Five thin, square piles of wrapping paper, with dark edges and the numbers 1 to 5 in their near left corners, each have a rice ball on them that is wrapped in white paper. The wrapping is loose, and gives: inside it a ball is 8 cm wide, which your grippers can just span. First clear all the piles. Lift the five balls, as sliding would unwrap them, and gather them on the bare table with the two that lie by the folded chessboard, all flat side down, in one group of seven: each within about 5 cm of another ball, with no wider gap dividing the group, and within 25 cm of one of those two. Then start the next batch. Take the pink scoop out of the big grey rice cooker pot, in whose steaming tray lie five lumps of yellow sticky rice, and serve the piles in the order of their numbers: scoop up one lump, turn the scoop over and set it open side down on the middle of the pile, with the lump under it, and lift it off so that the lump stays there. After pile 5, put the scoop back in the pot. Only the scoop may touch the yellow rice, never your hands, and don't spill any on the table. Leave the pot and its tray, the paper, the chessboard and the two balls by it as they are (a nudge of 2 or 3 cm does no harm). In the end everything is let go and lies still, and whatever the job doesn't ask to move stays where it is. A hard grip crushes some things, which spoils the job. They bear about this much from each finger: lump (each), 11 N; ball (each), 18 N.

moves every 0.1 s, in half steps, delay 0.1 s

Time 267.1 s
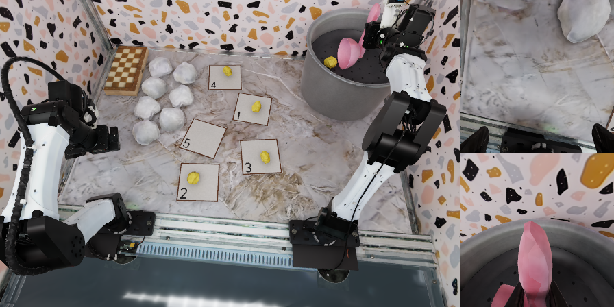C563 R606642433496533594600503503022 L408672342495597523598500520091

R504496500
hold
hold
hold
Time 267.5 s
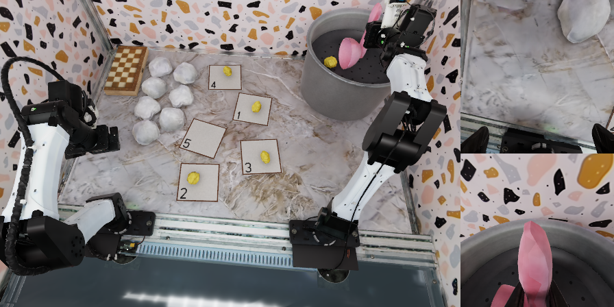C563 R607642433497533594600503502022 L408672342495597523598500520091

R502504504500504500490
R507512507500508500490
R505516508498506500490
R499522510
R485518508498504500490
R475510507500504500490
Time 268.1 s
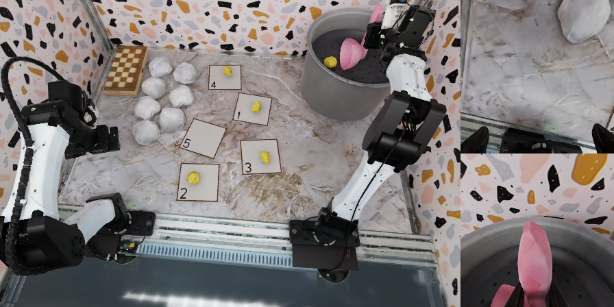C563 R609643433500534594600503499022 L408672342495597523598500520091

R456510503
R434512501
R421516496
R414520489494498503490
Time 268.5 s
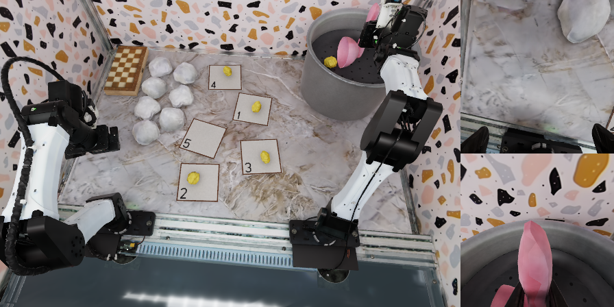C563 R605643435503532595600502496022 L408672342495597523598500520091

R420520486492498503490
R426522485490498503490
R434520485488498505490
R438518484489498507490
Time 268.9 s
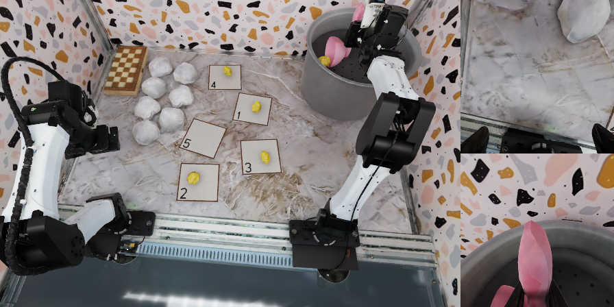C563 R595643436502532595600502497022 L408672342495597523598500520091

R444510482489496509490
R450504481489494513490
R458500482491494515490
R464494486494492519490
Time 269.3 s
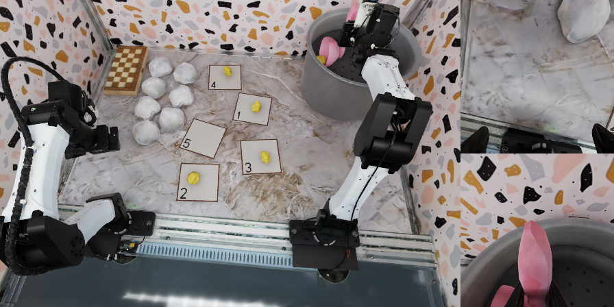C563 R591644436502534594600505496022 L408672342495597523598500520091

R470492485496492519490
R474490487498490520490
R483488490500490522490
R487488489499490526490
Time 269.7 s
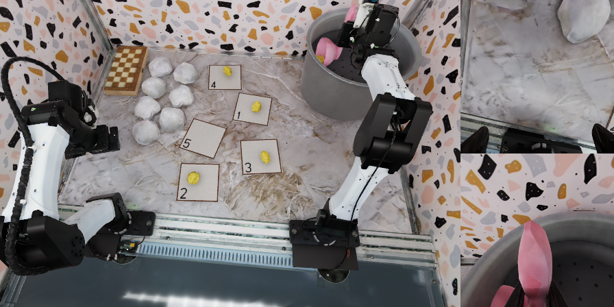C563 R589645435500536593599512495022 L408672342495597523598500520091

R489490491499490526490
R497490492501492526490
R498492496501492528490
R500496496501492530490
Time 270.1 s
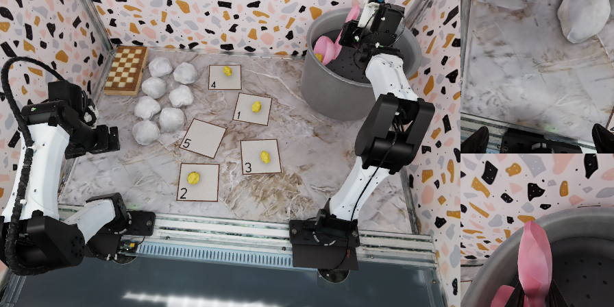C563 R590644434495536593597523497022 L408672342495597523598500520091

R502500500501492532490
R504504502500492534490
R508508503500492534490
R512508503502492536490
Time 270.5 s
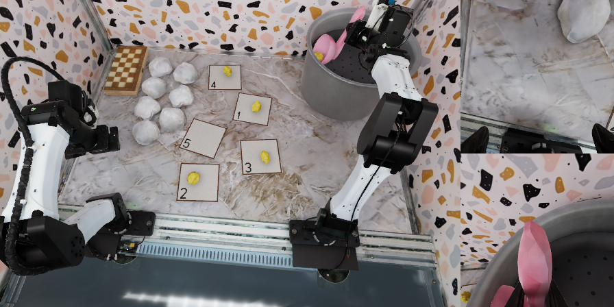C563 R593644434489535593593537497022 L408672342495597523598500520091

R510508501502490538490
R506504501502490542490
R510500501503490546490
R512496501501490548490
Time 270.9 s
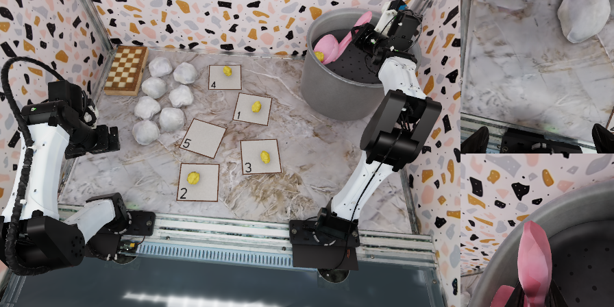C563 R597648434483534592584554495022 L408672342495597523598500520091

R516486502501490552490
R516480502500490554490
R514470501500490556490
R512462499498490557490
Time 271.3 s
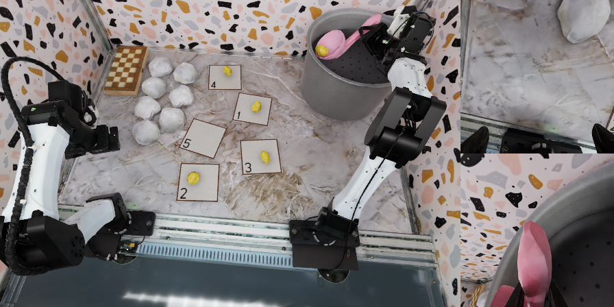C563 R603647434475530592568573494022 L408672342495597523598500520091

R514454501501490546490
R518450502504492536490
R506470499500492522490
R494490499497492514490
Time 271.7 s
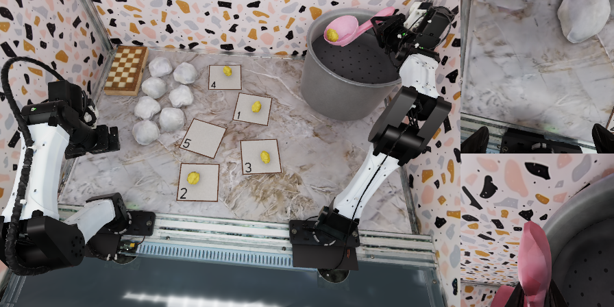C563 R609639435470522593552585496022 L408672342495597523598500520091

R486506497497492510490
R484512498497492506490
R486512499496492504490
R486512499496492504490
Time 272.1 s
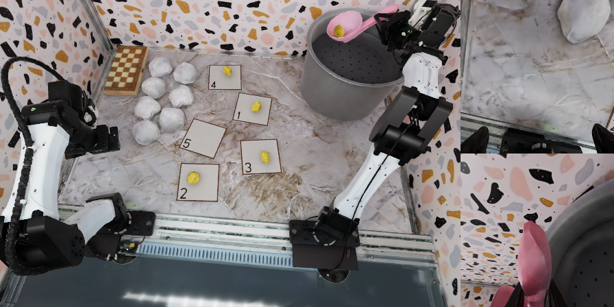C563 R609637435469521593549587497022 L408672342495597523598500520091

R488512499496494504490
R492506499
R494500499
hold
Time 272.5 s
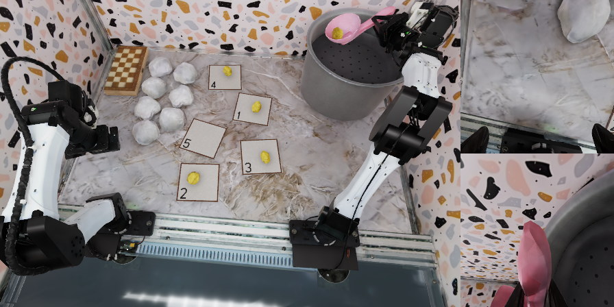C563 R608639435466522592547588497022 L408672342495597523598500520091

hold
hold
R494490497504508496490
R486480497505514493490
R462470486507520491490
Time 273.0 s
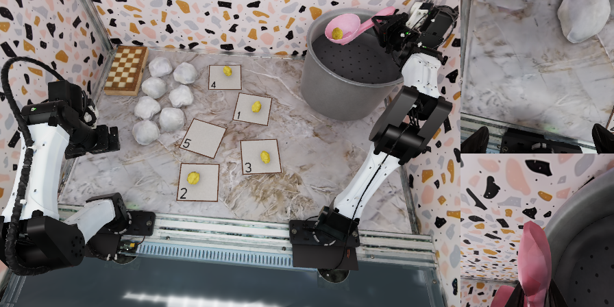C563 R608641435466522592546588495022 L408672342495597523598500520091

R437444474513524487490
R439422474518520484490
R441410472522520484490
R449420471522522484490
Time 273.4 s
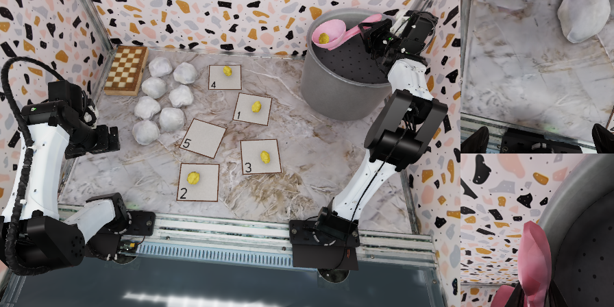C563 R598641432472525593548587491022 L408672342495597523598500520091

R450446465517524486490
R438454464517522486490
R434454463519524486490
R444452464519524488490
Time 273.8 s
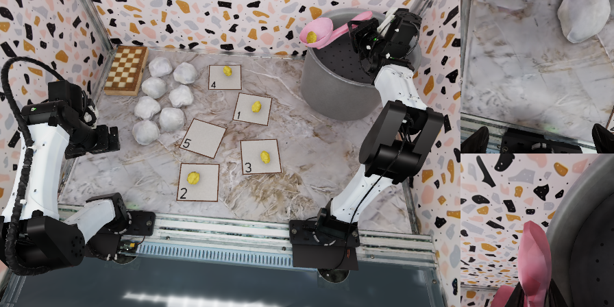C563 R586638427479523595552585491022 L408672342495597523598500520091

R448456463521524488490
R450458461523526486490
R452468459521526488490
R449470457521526488490
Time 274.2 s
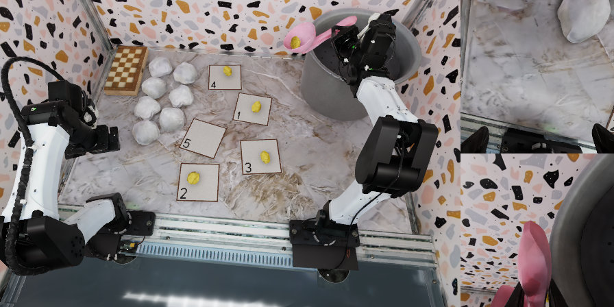C563 R574638421485521597555583490022 L408672342495597523598500520091

R451470455523528488490
R459472454523528488490
R459474452523528488490
R461474450523528488490
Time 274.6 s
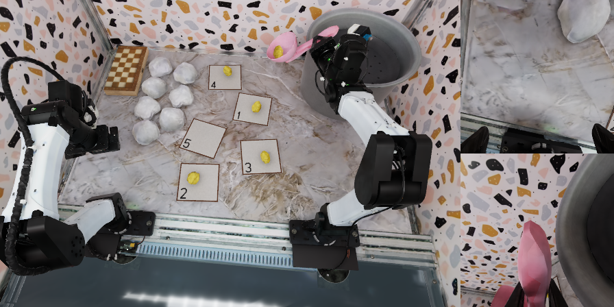C563 R561641415492519598559580489022 L408672342495597523598500520091

R463476450523528488490
R462478446523528488490
R464480445523528490490
R468482445523528490490
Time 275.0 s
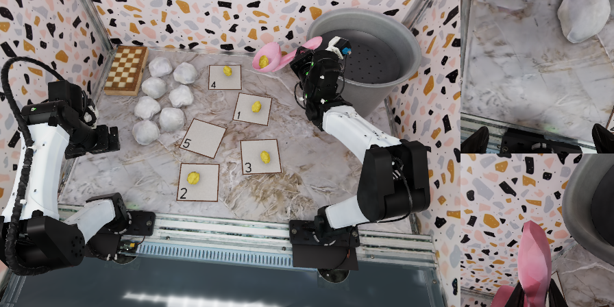C563 R550644408498516599563577489022 L408672342495597523598500520091

R470482443521528492490
R472484441521528492490
R472484441521528492490
R472486439521528492490
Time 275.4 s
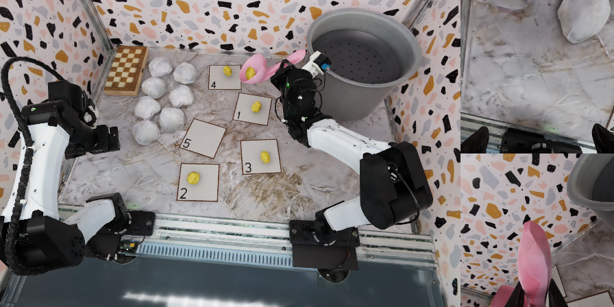C563 R539648400504512599567573488022 L408672342495597523598500520091

R474490438519528492490
R474498438517528492490
R474508440513528491490
R474518440511528491490
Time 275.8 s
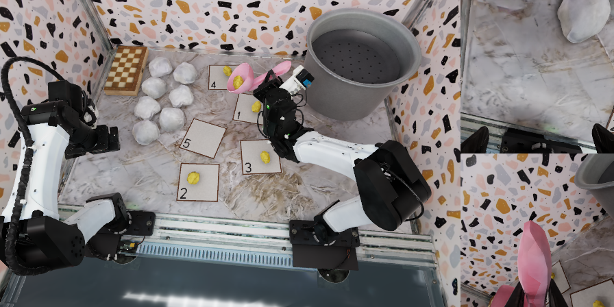C563 R529648390509505599570571490022 L408672342495597523598500520091

R474522438509526489490
R474524438507524487490
R474526438507524485490
R472528441505522485490
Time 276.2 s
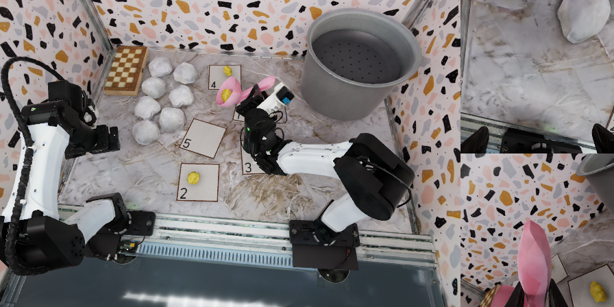C563 R518653382513502599575566489022 L408672342495597523598500520091

R492520457505520489490
R492524463503516486490
R488528465500514484490
R478538464498510480490
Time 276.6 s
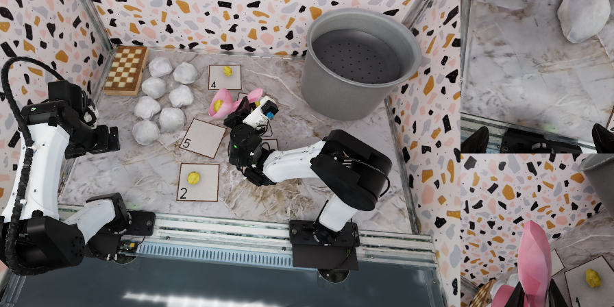C563 R512658376517499599579560487022 L408672342495597523598500520091

R472536463498506480490
R487520475499508486490
R496512482501510490490
R499512488499510492490
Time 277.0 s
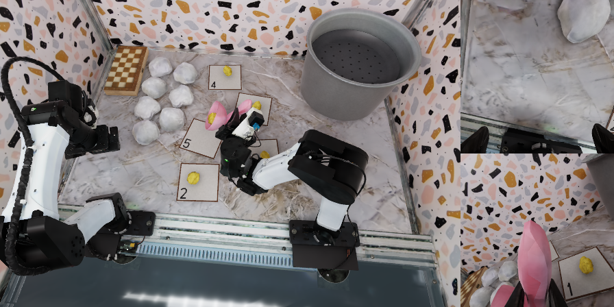C563 R506665371516500599585551487022 L408672342495597523598500520091

R497514488499508492490
R497514488499506492490
R497512490499506494490
R497510492499504494490
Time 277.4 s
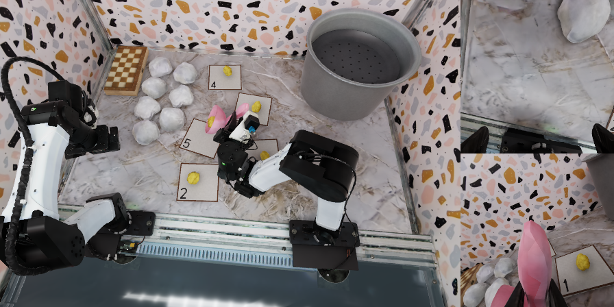C563 R505668370516500599587547486022 L408672342495597523598500520091

R497510492499504494490
R497510490499504494490
R497508492500504496490
R499504492500506498490
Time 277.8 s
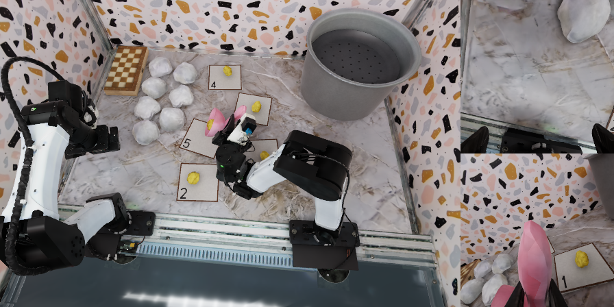C563 R503670370515500599589544486022 L408672342495597523598500520091

R503498494500506500490
R505496493500506500490
R507498493500506498490
R507498493500506498490
